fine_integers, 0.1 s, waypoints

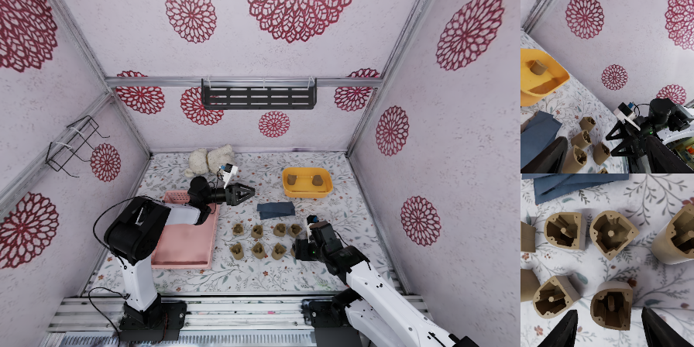R 201 -201 63, 43 28 -86, 6 -96 -29, 59. L 362 -11 194, 6 -100 5, -69 0 72, 72. Camera -52 -41 799, 64 -1 -77, -1 -100 0
20058,-20122,6273,-27722,46,-6366,5875,36171,-1146,19441,14576,-5350,6578,7159

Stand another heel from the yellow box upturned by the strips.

23723,-20042,9526,-27358,-94,-6623,6692,36197,-1133,19424,14588,-5411,6617,7206
